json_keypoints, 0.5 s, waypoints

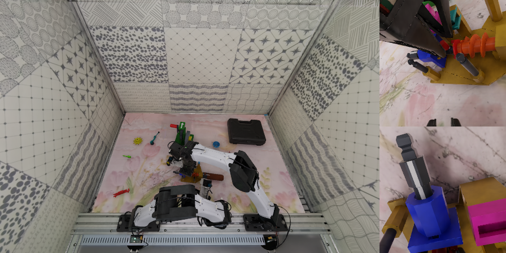R 239 70 50, 1 0 -100, 93 -37 1, 20. L 136 46 59, 79 38 -48, 9 -84 -53, 15. Camera -116 76 888, 64 -1 -77, 0 -100 2
{"right": {"points": [238.4, 70.5, 170.0, 220.4, 77.6, 49.8, 257.8, 62.6, 50.1]}, "left": {"points": [41.0, 0.3, 117.1, 137.1, 31.6, 50.2, 134.1, 61.0, 68.6]}}

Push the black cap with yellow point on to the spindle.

{"right": {"points": [235.4, 63.7, 222.1, 215.7, 70.8, 102.1, 253.7, 55.3, 102.0]}, "left": {"points": [41.7, 0.2, 116.6, 138.0, 32.2, 50.3, 134.8, 61.0, 68.4]}}
